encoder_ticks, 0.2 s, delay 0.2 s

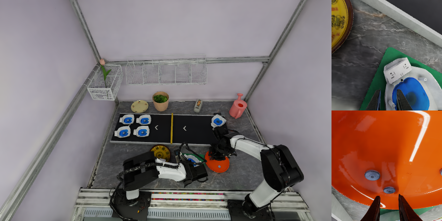R joints 23 100 56 -43 -17 103, 259 -146 27, -5 29 -96, -98 -17 0, 25. L joints -72 102 53 -28 -40 -96, 202 29 38, 64 4 -76, 38 -88 28, 21. Camera -100 89 894, 64 8 -76, 9 -100 -3
2306,3185,2690,1559,1860,3215,25,1233,3205,2647,1731,1593,956,21

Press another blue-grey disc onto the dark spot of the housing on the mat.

2306,3207,2676,1574,1864,3215,26,1236,3210,2628,1756,1605,963,22
